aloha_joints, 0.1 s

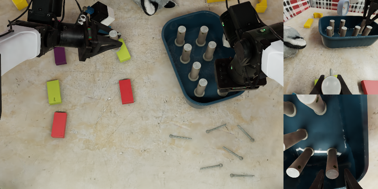R joints 18 100 71 -54 1 12, 326 -203 72, 11 1 -99, 8 -100 0, 32. L joints -11 125 78 -7 59 48, 441 67 74, 13 -90 -41, -99 -15 3, 20. Camera -2 0 853, 36 0 -93, 0 -100 0
[-0.201, 2.174, 1.361, -0.126, 1.035, 0.836, 0.22, 0.314, 1.752, 1.237, -0.941, 0.024, 0.215, 0.36]

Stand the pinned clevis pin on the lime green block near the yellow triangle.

[-0.233, 2.214, 1.363, -0.022, 0.987, 0.788, 0.00, 0.318, 1.777, 1.227, -0.894, 0.027, 0.208, 0.37]
